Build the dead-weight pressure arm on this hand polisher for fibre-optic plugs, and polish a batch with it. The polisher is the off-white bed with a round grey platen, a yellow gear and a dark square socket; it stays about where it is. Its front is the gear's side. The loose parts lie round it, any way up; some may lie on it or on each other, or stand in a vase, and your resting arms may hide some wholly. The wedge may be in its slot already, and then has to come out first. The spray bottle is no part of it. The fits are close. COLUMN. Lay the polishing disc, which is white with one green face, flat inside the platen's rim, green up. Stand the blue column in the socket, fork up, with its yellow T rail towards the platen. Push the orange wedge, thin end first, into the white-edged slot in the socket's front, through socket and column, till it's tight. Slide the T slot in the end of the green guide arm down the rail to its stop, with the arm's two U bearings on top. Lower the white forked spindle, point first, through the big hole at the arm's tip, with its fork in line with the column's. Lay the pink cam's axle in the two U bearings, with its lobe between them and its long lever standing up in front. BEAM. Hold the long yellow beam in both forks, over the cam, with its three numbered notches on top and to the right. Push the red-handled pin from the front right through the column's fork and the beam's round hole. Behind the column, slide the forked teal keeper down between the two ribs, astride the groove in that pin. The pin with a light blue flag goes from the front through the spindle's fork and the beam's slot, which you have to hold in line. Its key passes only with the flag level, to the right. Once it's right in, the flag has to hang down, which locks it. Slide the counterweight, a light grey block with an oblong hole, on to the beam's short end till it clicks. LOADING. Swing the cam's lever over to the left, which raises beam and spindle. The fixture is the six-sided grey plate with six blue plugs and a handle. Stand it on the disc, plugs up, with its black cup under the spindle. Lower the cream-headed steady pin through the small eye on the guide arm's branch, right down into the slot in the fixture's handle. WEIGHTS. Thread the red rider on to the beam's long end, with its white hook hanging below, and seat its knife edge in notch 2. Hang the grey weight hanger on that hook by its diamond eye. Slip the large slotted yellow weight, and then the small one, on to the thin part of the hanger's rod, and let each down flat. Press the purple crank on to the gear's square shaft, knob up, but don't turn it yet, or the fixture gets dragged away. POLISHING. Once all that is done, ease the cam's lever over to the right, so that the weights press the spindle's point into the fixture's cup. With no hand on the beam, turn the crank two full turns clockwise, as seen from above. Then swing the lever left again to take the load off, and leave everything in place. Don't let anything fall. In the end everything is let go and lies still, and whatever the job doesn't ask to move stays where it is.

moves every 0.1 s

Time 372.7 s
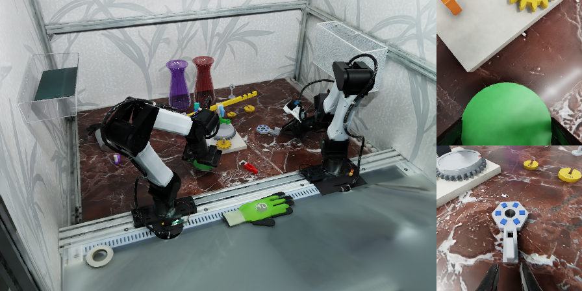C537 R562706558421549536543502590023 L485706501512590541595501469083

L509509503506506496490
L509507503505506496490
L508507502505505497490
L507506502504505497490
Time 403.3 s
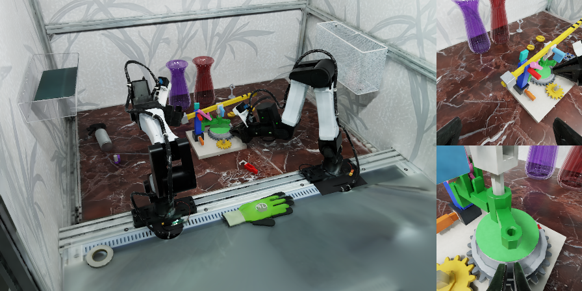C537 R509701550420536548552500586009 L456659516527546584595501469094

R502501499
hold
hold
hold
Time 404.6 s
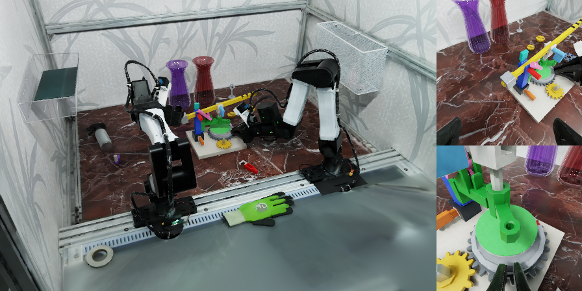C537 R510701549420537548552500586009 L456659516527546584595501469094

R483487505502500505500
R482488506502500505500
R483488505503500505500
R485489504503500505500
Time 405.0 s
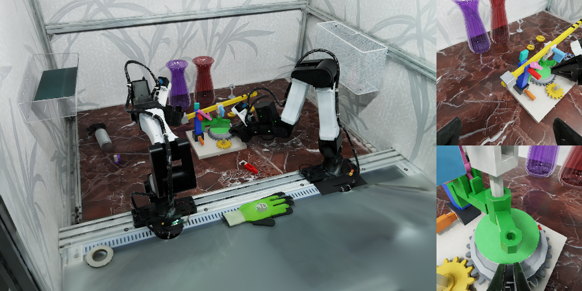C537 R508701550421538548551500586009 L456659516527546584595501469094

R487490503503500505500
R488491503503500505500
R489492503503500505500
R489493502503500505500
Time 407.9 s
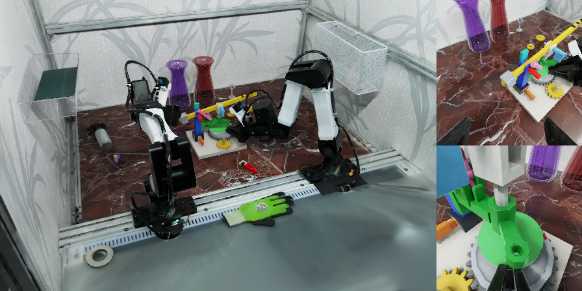C537 R505701551419534548551501586009 L456660516528548583595499469065

R502496501 L505487519486502489460
R503495501 L507482524484502487460
R509495498 L510483527482502486460
R514494496501501500500 L511489526480502484474
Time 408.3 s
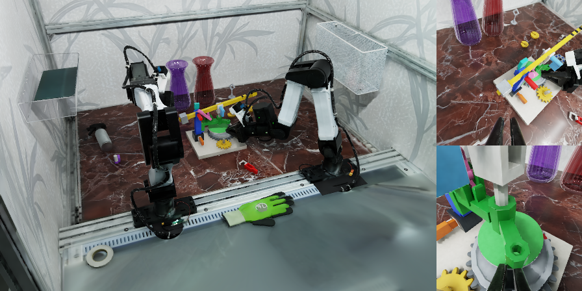C537 R506701550419534548551500586009 L457657526536558573593482468004

R519494492 L512492526479501484492
R521493491 L512496527478501484500
R515493495 L515501527478501485500
R509493498 L515504527477501485500
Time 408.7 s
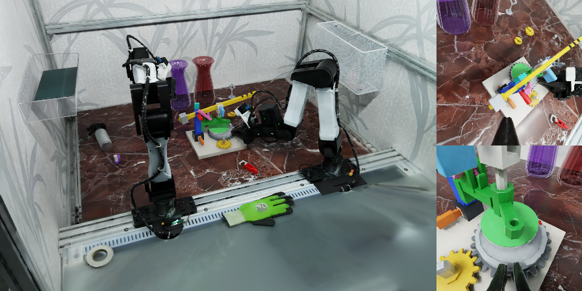C537 R510701548420536548551500586009 L459656537545567559589463473000

R504493501 L517509526476501485500
R504493501 L517511527475500485500
R504493501 L520516525474500486500
R504493501 L521519524474500487500
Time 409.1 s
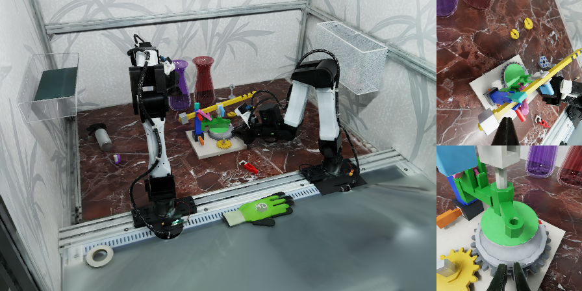C537 R511701548420536548551500586009 L464661549554573542584448483000

R503493501 L522523521474499488500
R501493502 L523526519473499488500
R500495502 L517519509479499491500
R500497501 L518521508479499491500
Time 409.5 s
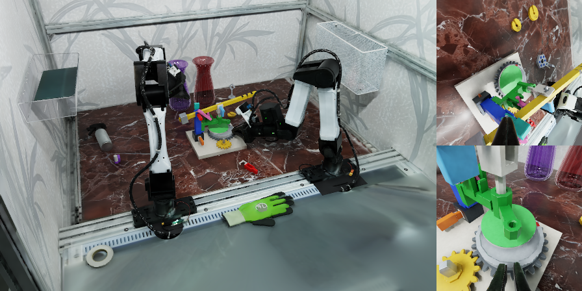C537 R511699548420534549552500585009 L469669557560576526579439496000

L519523507478498492500
L517518508482499493500
L520527505479499493500
L521530502477498493500
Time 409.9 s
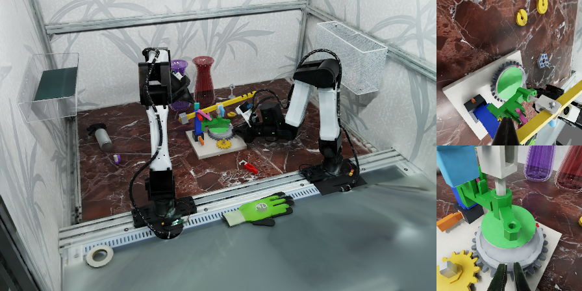C537 R511699548420534549552500585009 L473676561562577515577436505000

L518526502480498493500
L520531500479498494500
L520532497478498494500
L520531499479498495500
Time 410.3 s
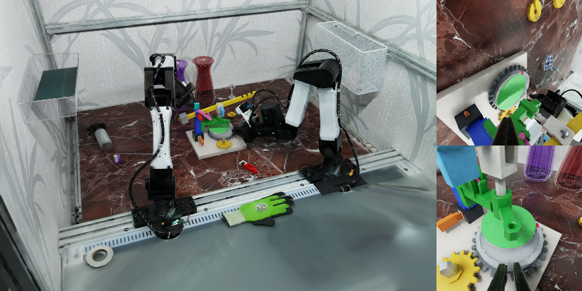C537 R511699548420534549552500585009 L478685564565576504575436516000

L516522495483499495500
L513519492486499496500
L511515490489499496500
L511515492491498497500
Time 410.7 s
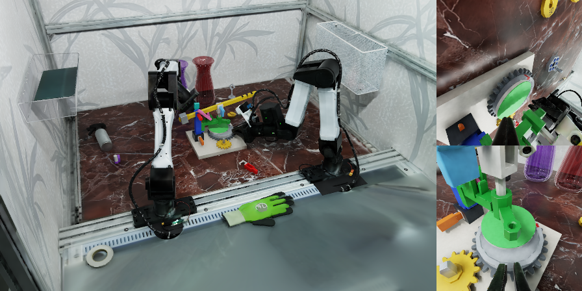C537 R511699548420534549552500585009 L481692565566575496574436523000

L510518493491499497500
L510520493491499497500
L509518494492499497500
L508516494492499497500
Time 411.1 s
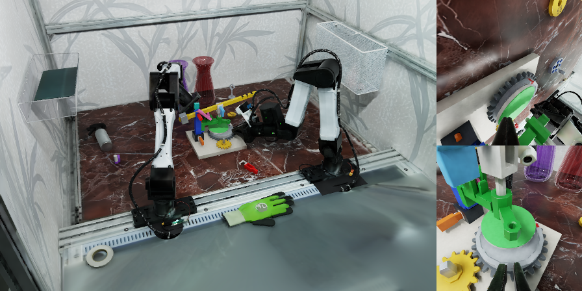C537 R511699548420534549552500585009 L483696564566575494573437526000

L507516493492499497500
L508516493492499497500
L507516493492499497500
L507513493493500498500
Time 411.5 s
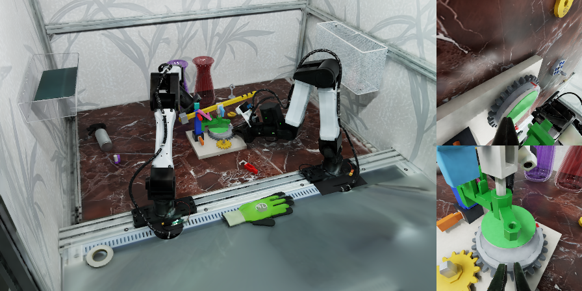C537 R511699548420534549552500585009 L484698564567574493573437527000

L506511492493500498500
L505509492493500498500
L504508492494499498500
L503508493494499498500
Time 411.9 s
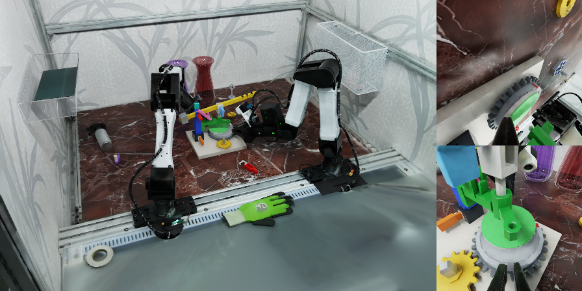C537 R511699548420534549552500585009 L485699564567574492573437528000

L503508493494499498500
L503504495495500498500
L503503495496500498500
L502501496497500499500
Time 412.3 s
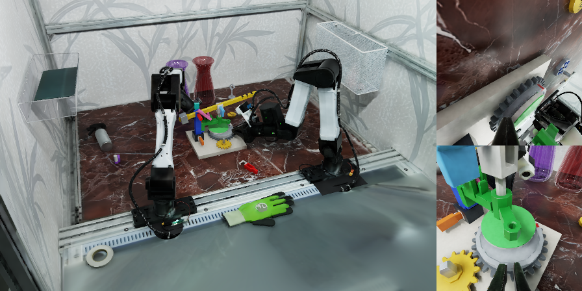C537 R511699548420534549552500585009 L485702563568573489572437531000

L501497499
L500497500
L500497500
L500498501
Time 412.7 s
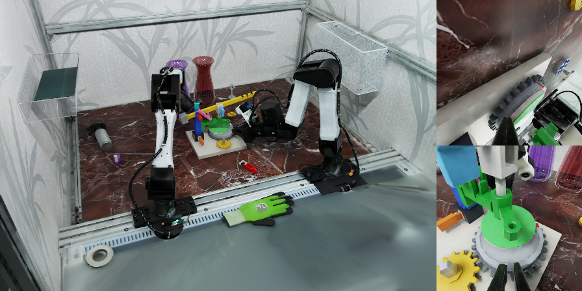C537 R511699548420534549552500585009 L485701562568572489571438532000

L500498501
L500498501
L500498501
L500498501
L500498501
L500498501
L499498501
L499498501
L501499500
L502500499
L503500499
L504499498
L504499497
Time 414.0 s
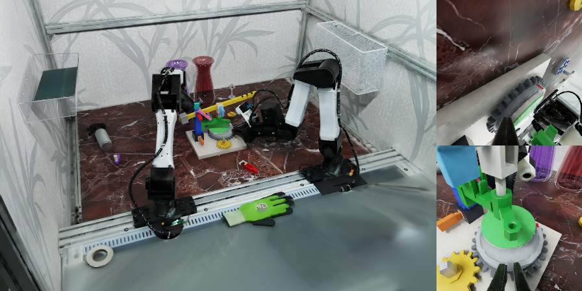C537 R511699548420534549552500585009 L486702562568572489572438531000

L504498496
L504497496
L504494497
L504491498
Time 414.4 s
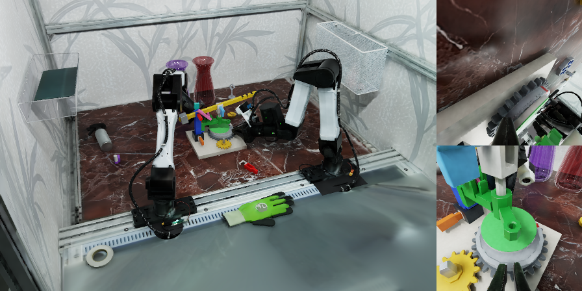C537 R511699548420534549552500585009 L488703561568572487572438532000

L504490499
L504491498
L504492497
L503492497
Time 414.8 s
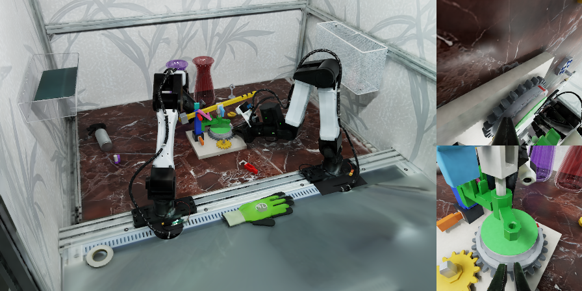C537 R511699548420534549552500585009 L489703561568572488572438532000

L502492498
L501492499
L500492499
L500492499
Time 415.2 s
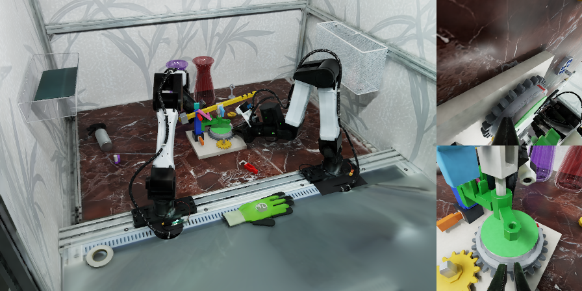C537 R511699548420534549552500585009 L489702560568572488572438532000

L500493500
L500495500
hold
hold
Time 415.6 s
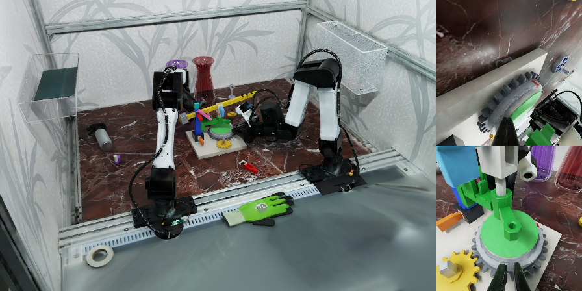C537 R511699548420534549552500585009 L489700561568573489572437531000

L500502500
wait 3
L500501501
L501501501
L501501501
L502502502
L502502502
L502502502
L502502502
L501502502
L501502502
L501503502
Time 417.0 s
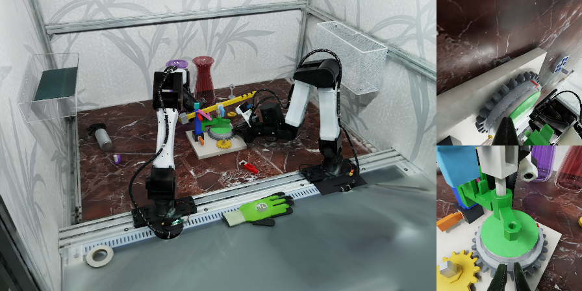C537 R511699548420534549552500585009 L490700560568572489572438531000

L501503502
L501503502
L500503501
L500504500
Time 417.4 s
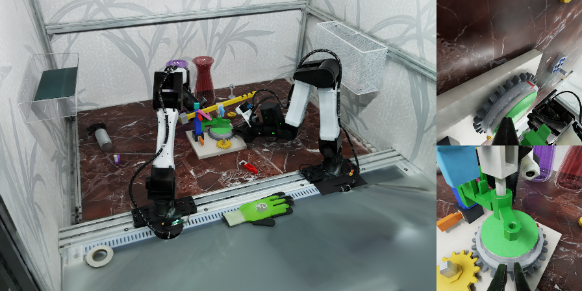C537 R511699548420534549552500585009 L490700561568573490572437530000

L500506499
L500506498
L500505499
L500502499
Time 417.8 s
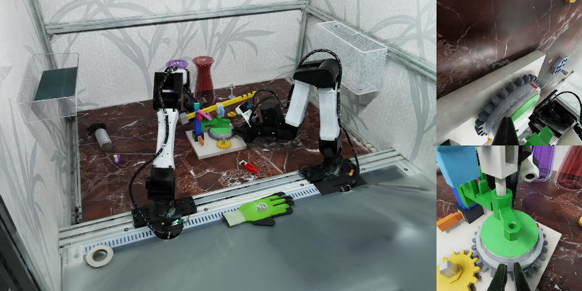C537 R511699548420534549552500585009 L490701561568573489572437531000

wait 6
L501500499
L501500498
L501500498
L501500498
L501499498
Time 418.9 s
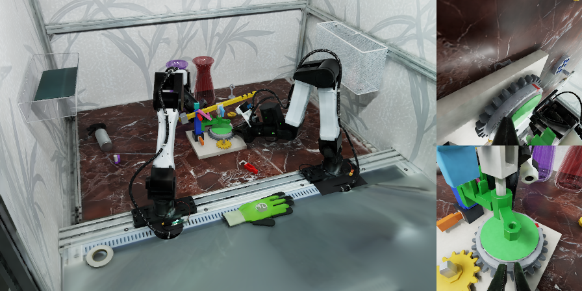C537 R511699548420534549552500585009 L490702561568572489572438531000

L501498499
L501497499
L501496500
L500496500
